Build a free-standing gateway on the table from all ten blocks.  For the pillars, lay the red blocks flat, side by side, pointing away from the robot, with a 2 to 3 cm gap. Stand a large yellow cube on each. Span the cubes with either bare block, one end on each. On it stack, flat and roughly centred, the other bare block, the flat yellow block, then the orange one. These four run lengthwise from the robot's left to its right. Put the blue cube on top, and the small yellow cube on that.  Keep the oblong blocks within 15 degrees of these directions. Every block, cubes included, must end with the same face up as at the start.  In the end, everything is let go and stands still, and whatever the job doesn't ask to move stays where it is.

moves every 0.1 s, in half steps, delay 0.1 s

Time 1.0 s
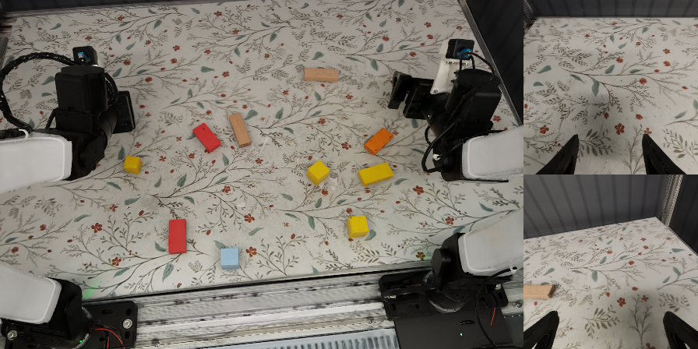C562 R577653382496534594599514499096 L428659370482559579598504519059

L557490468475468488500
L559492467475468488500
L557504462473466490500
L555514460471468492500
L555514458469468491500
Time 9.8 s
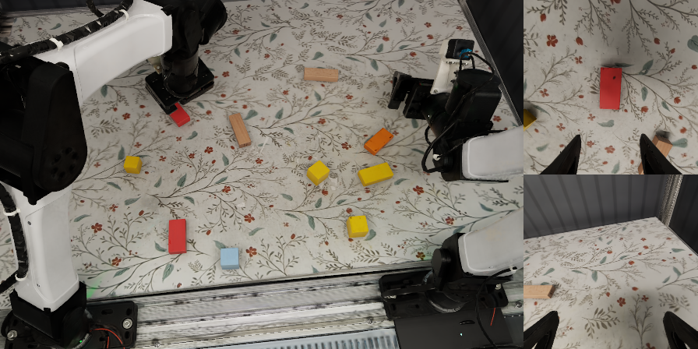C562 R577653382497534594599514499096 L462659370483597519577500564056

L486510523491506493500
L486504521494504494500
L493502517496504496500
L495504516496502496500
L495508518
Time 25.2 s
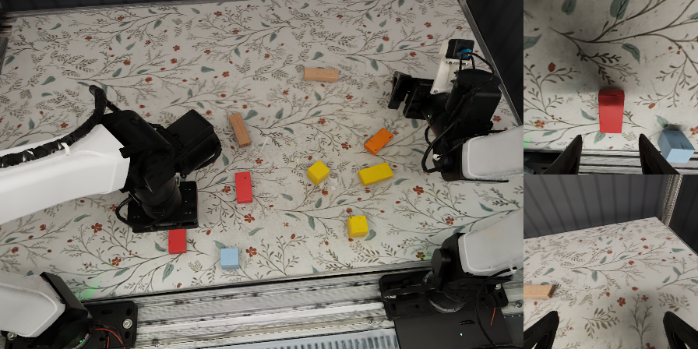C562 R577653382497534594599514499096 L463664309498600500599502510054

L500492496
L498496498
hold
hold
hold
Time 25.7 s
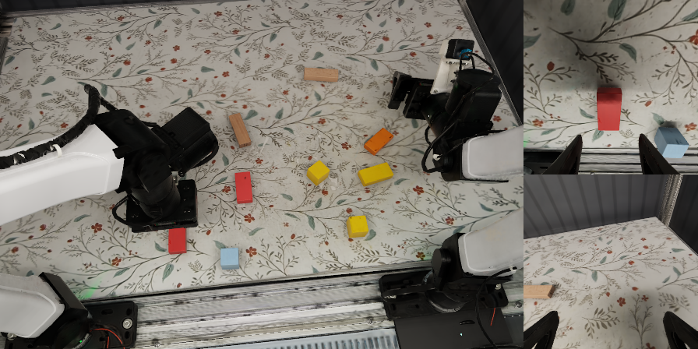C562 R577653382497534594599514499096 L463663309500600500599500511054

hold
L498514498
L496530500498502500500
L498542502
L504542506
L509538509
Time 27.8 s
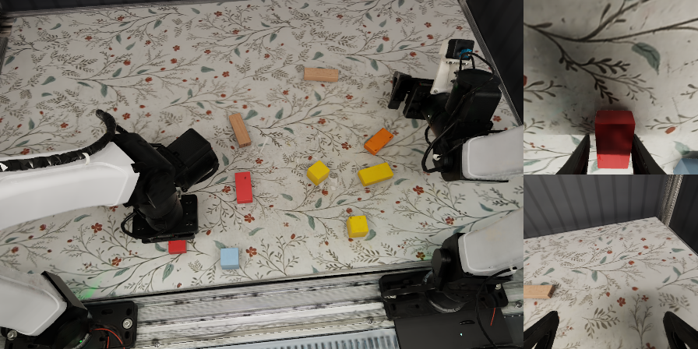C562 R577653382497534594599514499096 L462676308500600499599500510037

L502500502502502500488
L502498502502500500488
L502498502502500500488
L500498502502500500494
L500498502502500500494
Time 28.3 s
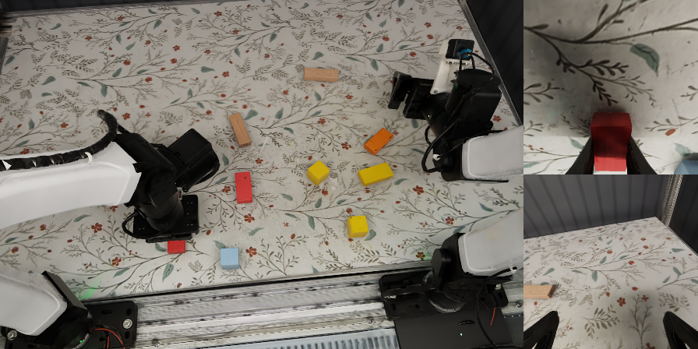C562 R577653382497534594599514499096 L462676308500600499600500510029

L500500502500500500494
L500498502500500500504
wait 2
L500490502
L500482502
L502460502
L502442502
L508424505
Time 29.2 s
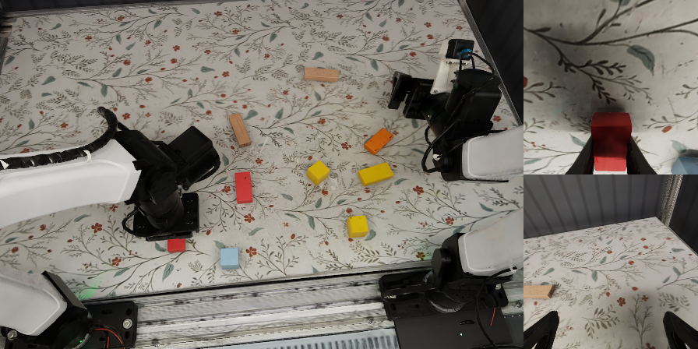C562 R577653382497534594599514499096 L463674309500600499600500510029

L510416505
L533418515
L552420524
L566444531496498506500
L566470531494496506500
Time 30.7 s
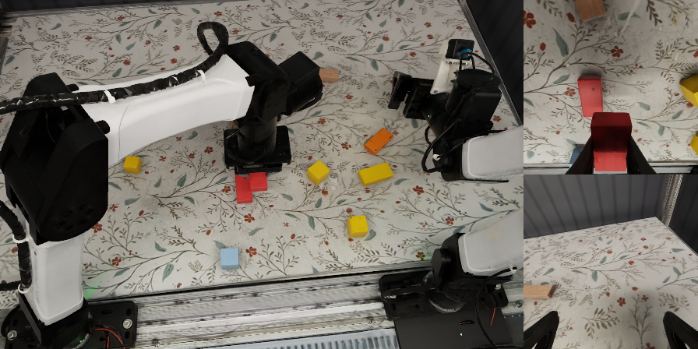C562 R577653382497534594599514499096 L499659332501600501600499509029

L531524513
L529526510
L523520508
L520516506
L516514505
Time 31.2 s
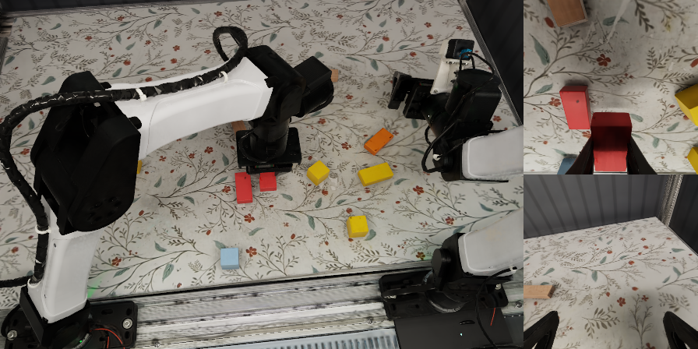C562 R577653382497534594599514499096 L503664334499600499600501509029

L514516503
L514518503
L512520503
L512520503
L510516501
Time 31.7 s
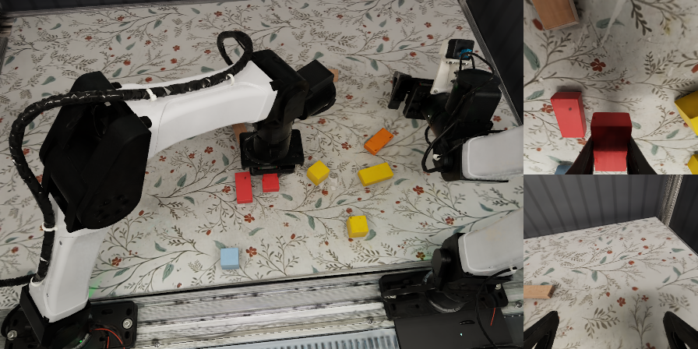C562 R577653382497534594599514499096 L504667335499600499600501509029

L506512498
L504508496
L504508496
L502508494
L502508494
L502506496
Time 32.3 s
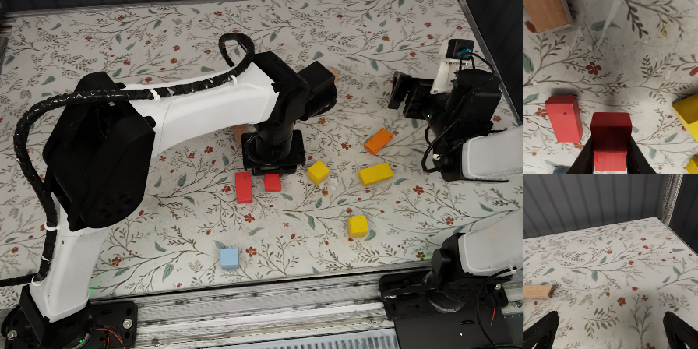C562 R577653382497534594599514499096 L505668335500600500600500509029

L500504496
hold
hold
hold
L502508498
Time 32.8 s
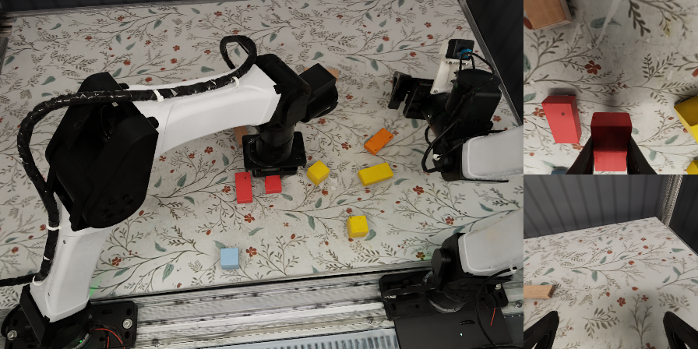C562 R577653382497534594599514499096 L505669335499600499599501510029

L502518496
L500518496
L498526494
L496526496
L496524496
L496524496
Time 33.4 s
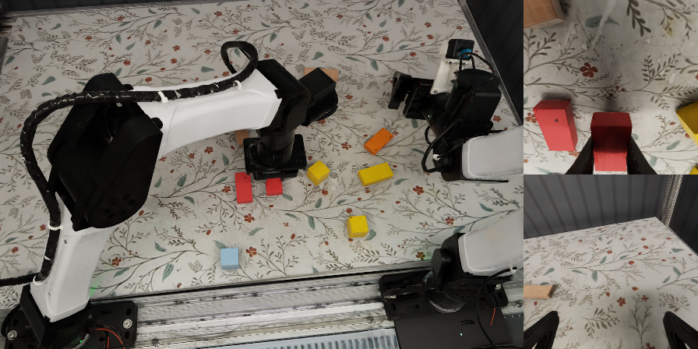C562 R577653382497534594599514499096 L506671335500600500599500510029

L498524496
L496524496
L496522496
L496518494
L496514494
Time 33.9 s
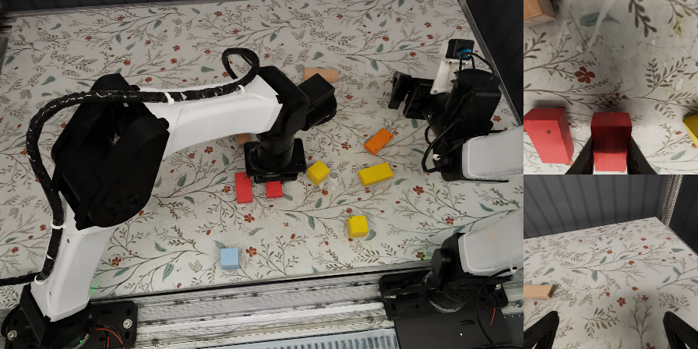C562 R577653382497534594599514499096 L506674335500600500599500510029

L494512494
L494510494
L494508494
L494508494
L494508494
L494508496
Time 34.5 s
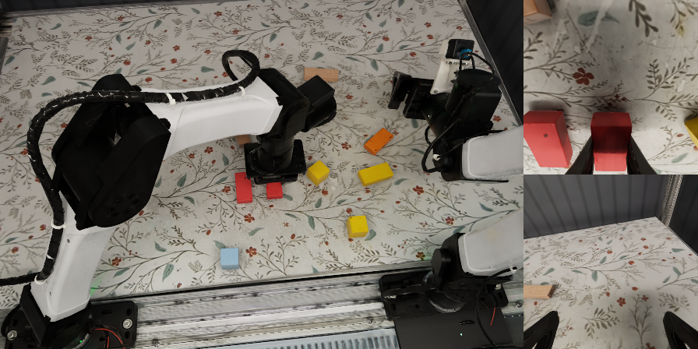C562 R577653382497534594599514499096 L506675335500600500599500510029

L496504496
hold
hold
hold
R489496489494500500494 L500498500500500500515
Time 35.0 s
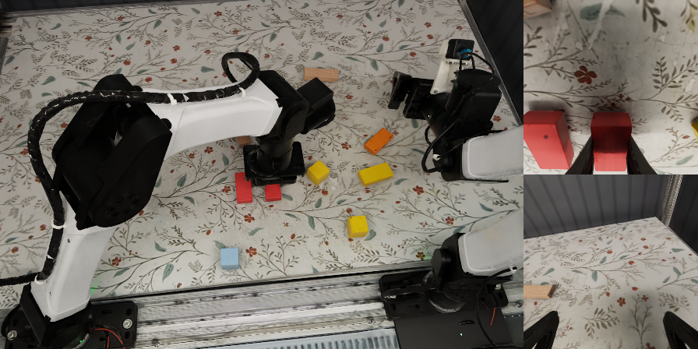C562 R577653382497534594599514499096 L505676334500600499599501510029

R476492478488498499494 L500496500500500500515
R457492460480496496488 L500486500500500500510
R444496447472496496488 L502476502
R441512437464500495488 L502462502
R445524431458502495488 L504446502
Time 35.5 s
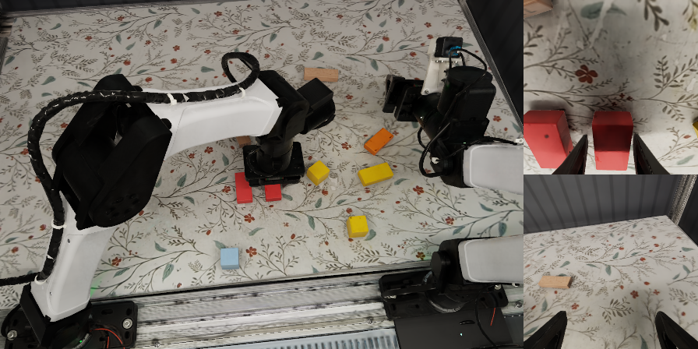C562 R568649377492539592599512504079 L505675334499600499599501510043

R466528443464506495488 L504446504
R473528438464508493488 L502436502
R471526433464508493489 L502428502
R473516440470506494494 L504426502
R475510436470508494500 L495416508
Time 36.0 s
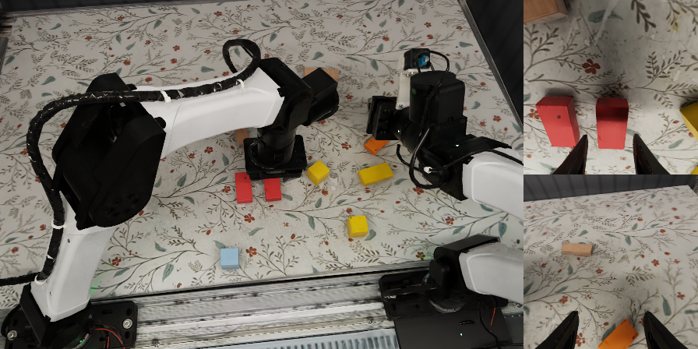C562 R557651365490556583599509506058 L506670334498600498599502510043

R477514430468510493500 L483410509
R483512436472508494500 L483412511
R491512437472510494500 L466412523504500494508
R497514434473510492500 L445416538504500494508
R493512431475508492500 L432420547504500494505
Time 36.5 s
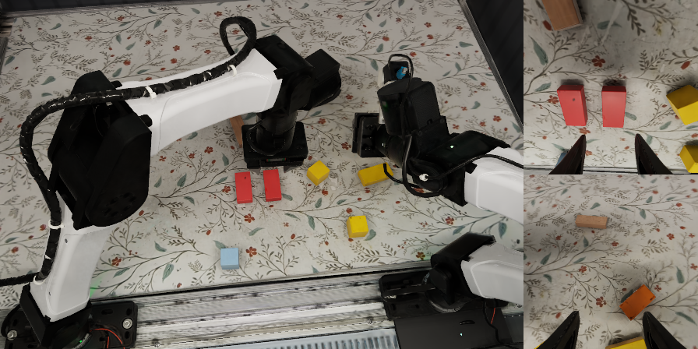C562 R549653354490568573600507506057 L504661336497600497599503510048

R494510427475506492500 L427428554506502494500
R502510428475508492500 L428436552506506494500
R504510426475508490500 L428444552506506494500
R512506447481510492500 L449450538506506494500
R516506445481510490500 L447456538508506495500
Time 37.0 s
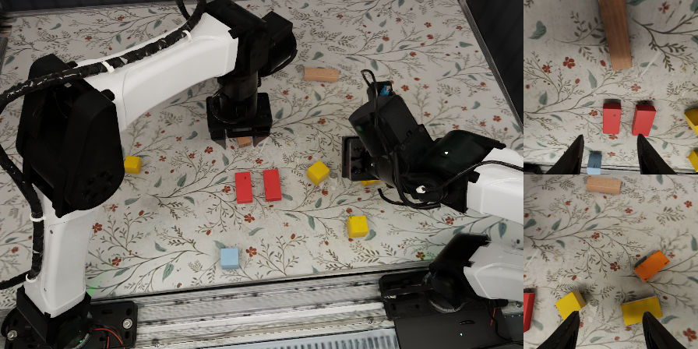C562 R544655341490578562599506509057 L489656346497600496599503513050

R517506439481510490500 L443460542508508495500
R510506427479506490500 L432462551508508495500
R514504445485508491500 L445464542508506495500
R522506446483510491500 L443470542508504495500
R523508440483508489500 L442474544508506495500
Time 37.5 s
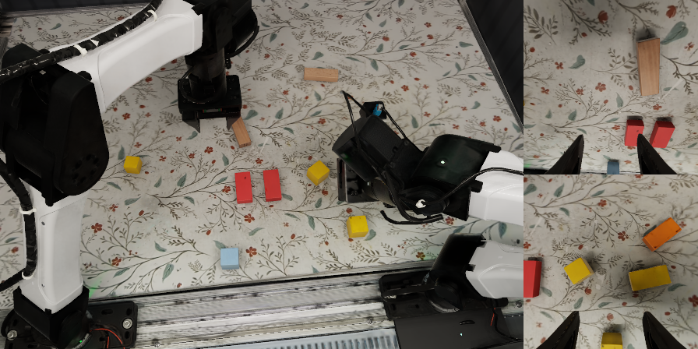C562 R542656330491584553599505509057 L477656354498600495599503513050

R520508429479506488500 L436478549508506497500
R520506445485506489500 L447478542508506497500
R526508450483508489500 L453482540508506497500
R524512452483506489500 L461486539508506497500
R522512450481504490500 L465490539508506497500
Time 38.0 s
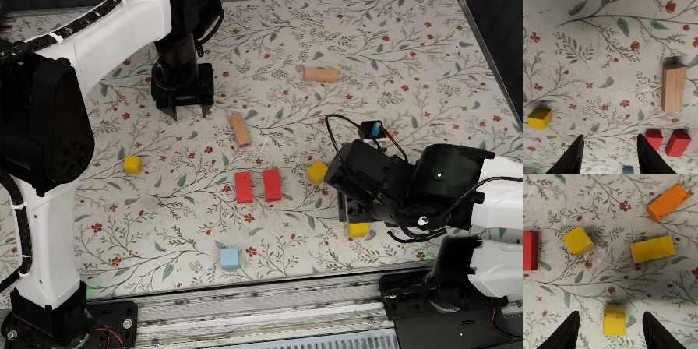C562 R542658321493589545600504509057 L467656360499600495599502512050

R520510453481504490500 L467492537508506497500
R521508462483506491500 L471494536508504499500
R521510468487504489500 L479496532506504498500
R520512472489504489500 L484498529506504498500
R522512474489502489500 L486498527506502498500
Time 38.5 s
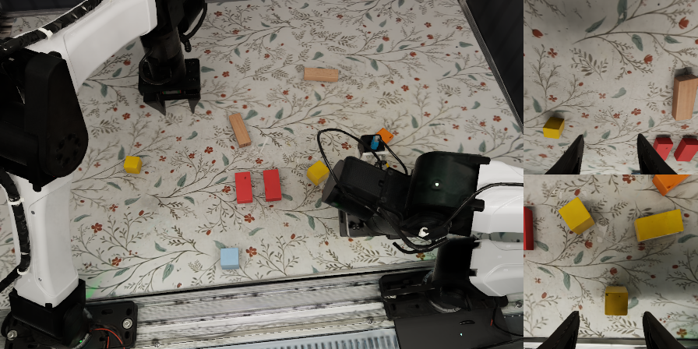C562 R542660314493592538600504508057 L461657364499600496599501511050

R522514476491502489500 L484496525506502498500
R526516476491502487500 L484498525506502498500
R526520474491502485500 L484500525506502498500
R530520478491502485500 L486498523506502498500
R531518482491502483500 L490494519
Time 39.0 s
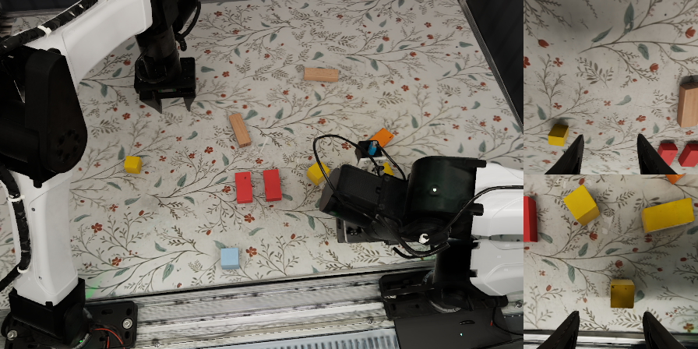C562 R540660312492593536599506509057 L459658366500600496599501510050

R533516487493502485500 L495492516
R533514487493502485500 L495492514
R533514489495502486500 L495492514
R533514489495502486500 L497492514
R531512490495502486500 L497492512
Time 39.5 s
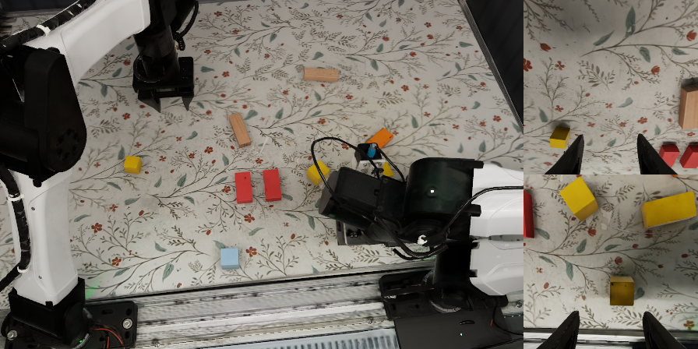C562 R541661311493594534600504508057 L458658367500600497600501510050

R523508494497502490500 L497492510
R512504495498502494500 L500496506
R506502498 L500498504
hold
hold
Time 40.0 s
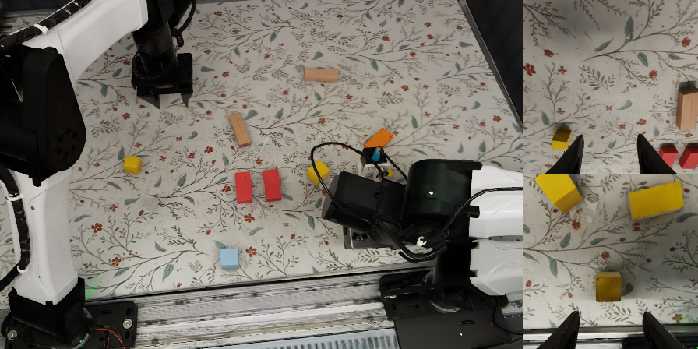C562 R545662310498595533600500507057 L458658368500600499600500510050

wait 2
R496510506
R491520509
R491532515
R486534519
R484532521502496506500
R481518517504494506500
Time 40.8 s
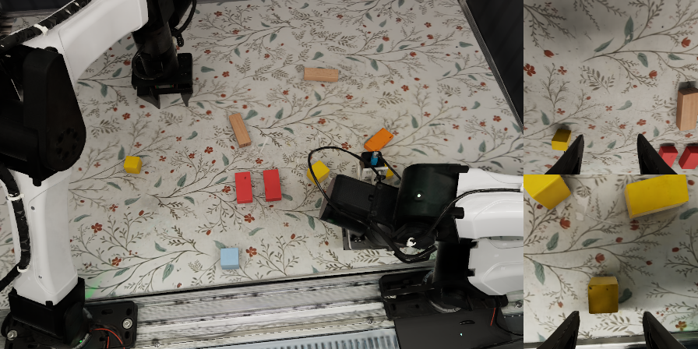C562 R546668311502595532600496505057 L458658368500600499600500510050

R479512514503494508500
R479512512503494508500
R485516513502496506500
R489516513
R487510511502496504500
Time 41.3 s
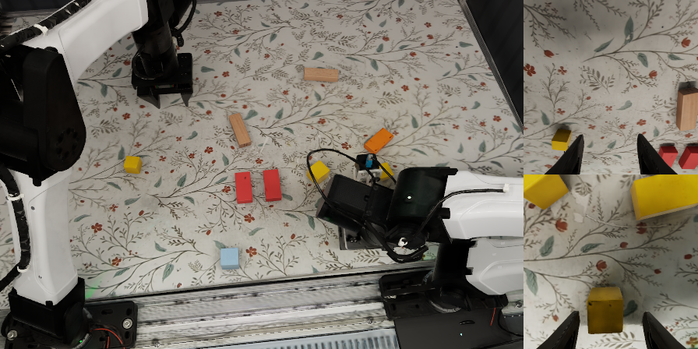C562 R545672312501595532600497506057 L458658368500600499600500510050

R485510511502496504500
R487512511502496504500
R489510509502496504500
R489504507502496506500
R487500507502496506500
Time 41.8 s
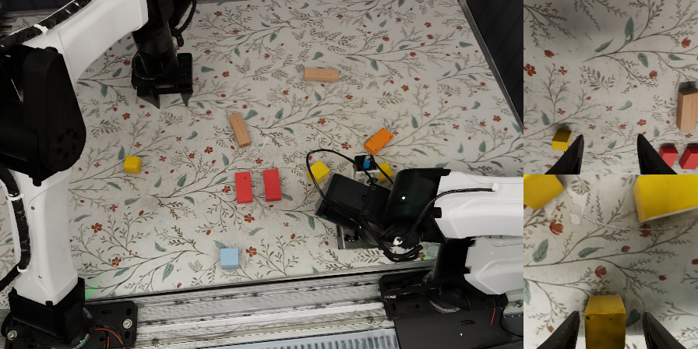C562 R545674313501595532600497506057 L458658368500600499600500510050

R487498507502498506494
R490498505502498504494
R492498505500498504488
R492498503500498504488
R494498504500498502488
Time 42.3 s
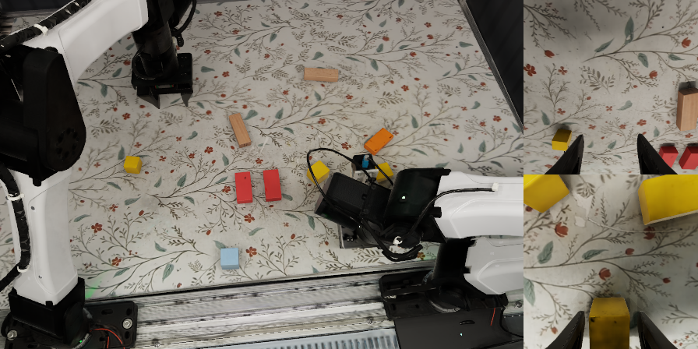C562 R544674314499595532600499507045 L458658368500600499600500510050

R496498502500498502488
R498498500500498500488
R498498500500500500488
R498500500500500500488
R498498500500500500488
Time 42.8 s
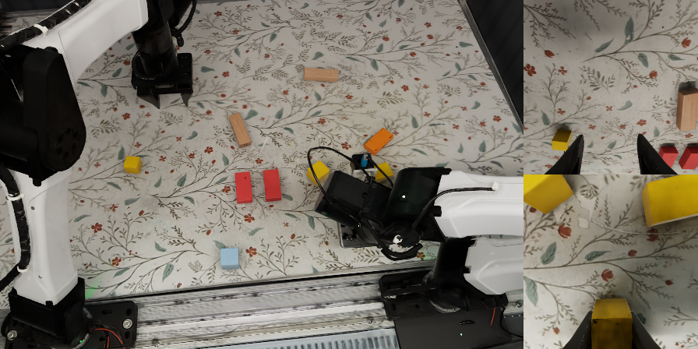C562 R543674314498595532600499508029 L458658368500600499600500510050

R500498500500500500494
R498498500500500500494
R498498500500500500494
R498498500500500500504
R500498502
hold
R500492500
R498484500
R500464500
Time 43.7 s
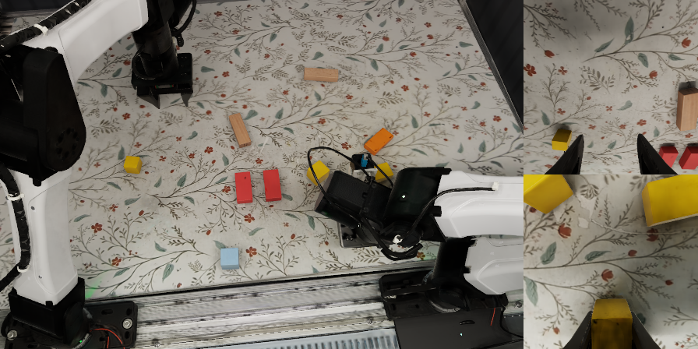C562 R543674314498595532600499508029 L458658368500600499600500510050

R500448500
R502432500
R506426496
R498434504
R485442511
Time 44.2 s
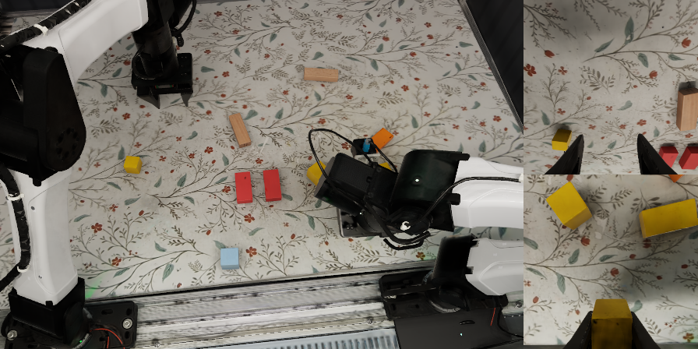C562 R541663315496594533600502508029 L458658368500600499600500510050

R466458523498500494500
R449470532
R449478534
R443484540
R434486543
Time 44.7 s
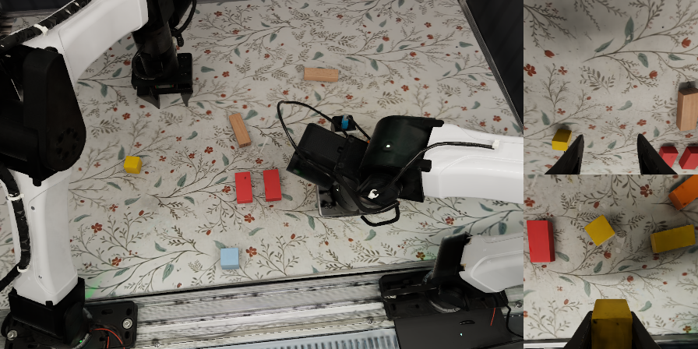C562 R532655320499595532600498508029 L458658368500600499600500510050

R428488546
R422494548
R420498550
R424502546
R435510541
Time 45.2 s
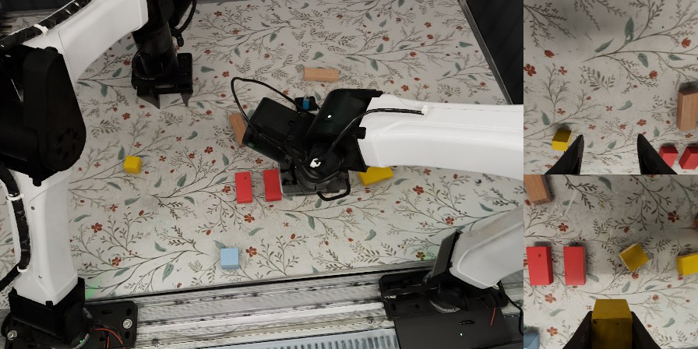C562 R518655328500595532600497508029 L458658368500600499600500510050

R447514534
R458518529
R464514525
R470508520
R477508516
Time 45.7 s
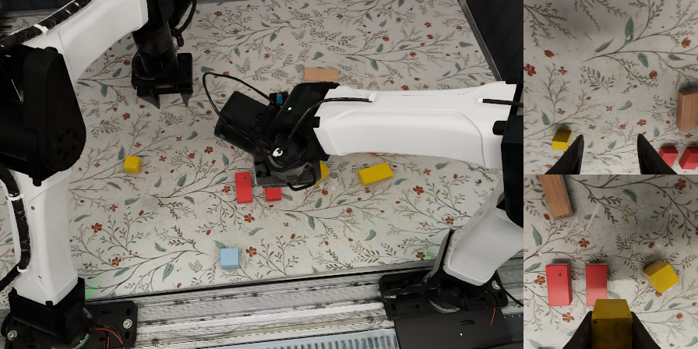C562 R510659333500595531600497508029 L458658368500600499600500510050

R483508513
R485512511
R487514511
R489518511
R491518509
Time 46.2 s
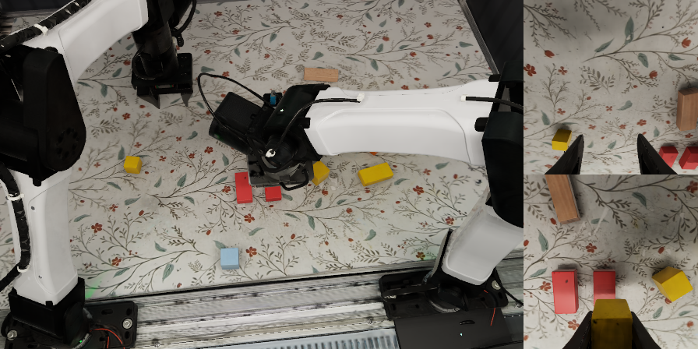C562 R507661335499595532600499508029 L458658368500600499600500510050

R496514506
R500510504
R502508502
R504508502
R504508502
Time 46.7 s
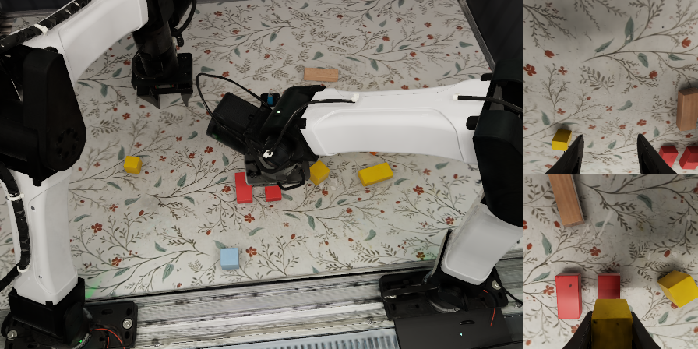C562 R506662336498594533600500508029 L458658368500600499600500510051

R504508500
R504508498
R502506498
hold
hold
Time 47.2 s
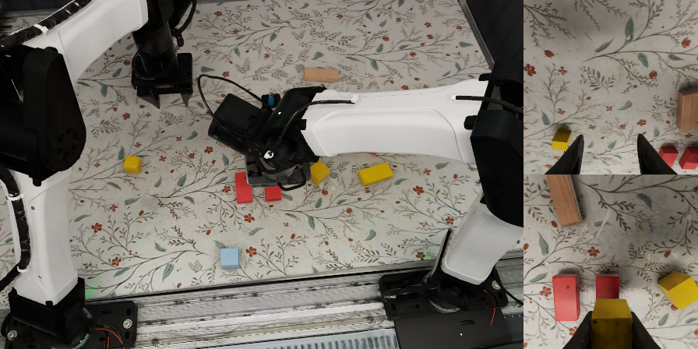C562 R506663336498595533600499508029 L458658368500600499600500510051

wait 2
R498508500
R494516502
R494514502
R494516502
R494512500
R494512500
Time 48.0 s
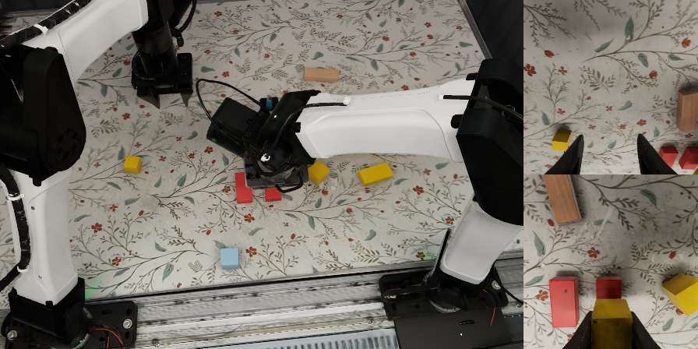C562 R506666336499595532600499508029 L458658368500600499600500510051

R494512500
R496514500
R496512500
R498510500
R496506500
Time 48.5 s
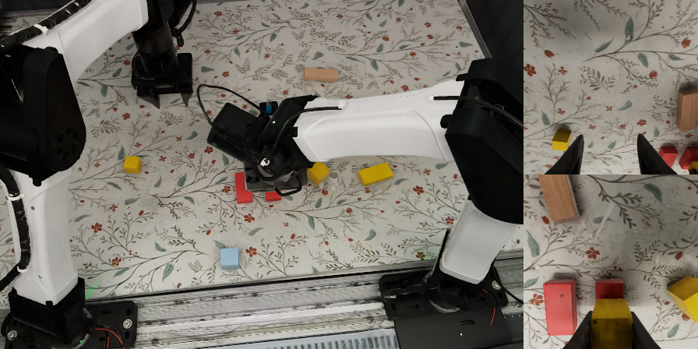C562 R506669336499595532600499508029 L458658368500600499600500510051

R496506500
R496504500
hold
hold
hold
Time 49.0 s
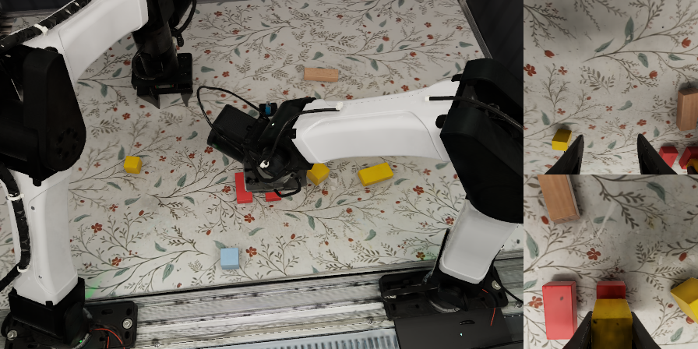C562 R505670336498595532600499508029 L458658368500600499600500510051

hold
R500498498500498500526
R500496498500500500526
R500484500500500500516
R500472500
R500450500
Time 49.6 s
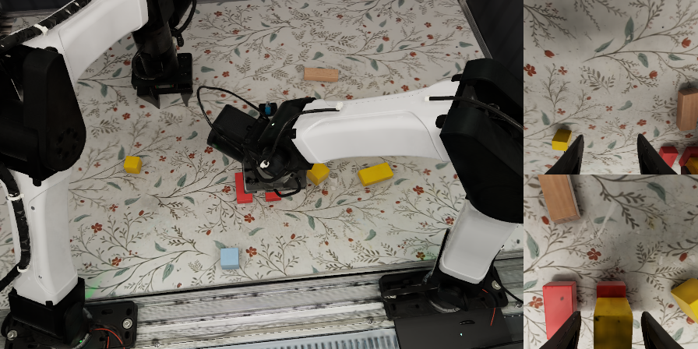C562 R505670336498595532600499508054 L458658368500600499600500510051

R498428500
R496406502
R498394502
R518408501500494504500
R538428501498486502500
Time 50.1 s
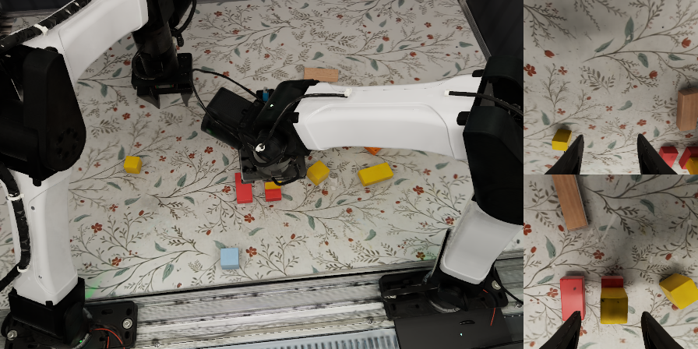C562 R504660337498595532600499508054 L458658368500600499600500510051

R558454499492472499500
R568472501488462497500
R570488498486454495500
R565494495486448495500
R559498493486444495500
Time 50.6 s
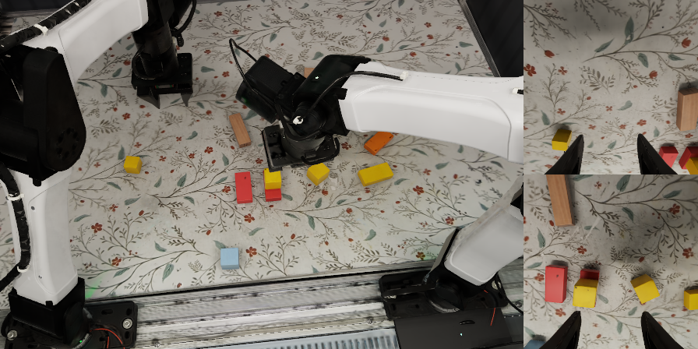C562 R515655339495596526597499523054 L458658368500600499600500510051

R553498494488444497500
R535496493492456499500
R527500492492460499500
R523500492494462500500
R523502492494466500500
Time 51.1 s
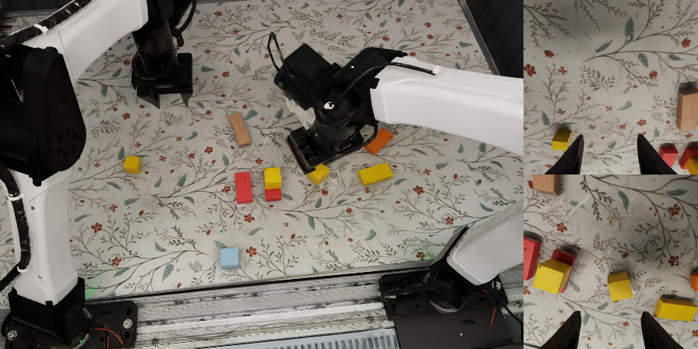C562 R524657339492598517588499547054 L458658368500600499600500510051

R520500496496472500500
R512498495498478502500
R508498495498482504500
R506502496500486504500
R504502498500488504500
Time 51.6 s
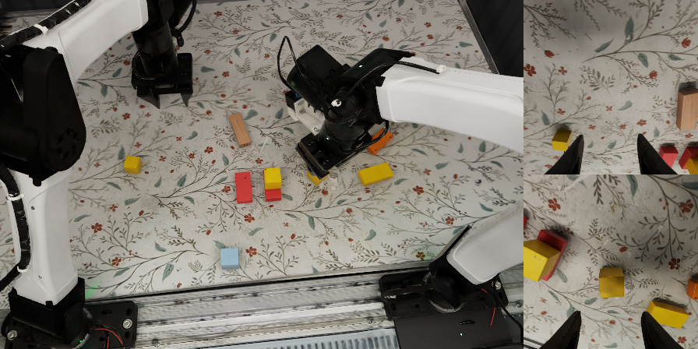C562 R529660339493599512581499559054 L458658368500600499600500510051

R502502500502488504500
R498496502502492506500
R498494502502494506500
R496490502502496506500
R496490500
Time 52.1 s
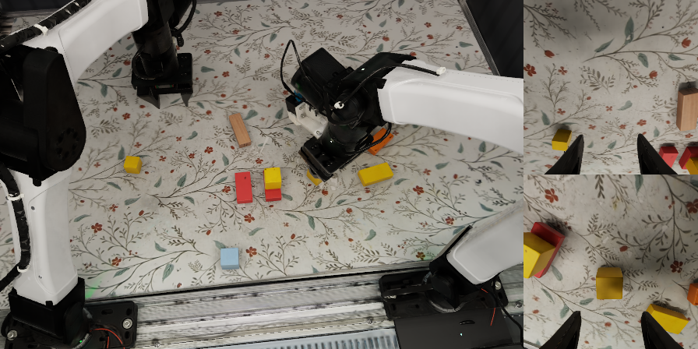C562 R530662339493599511578499562054 L458658368500600499600500510051

R496490498
R498490498
R498490498
R498492500
R498494500
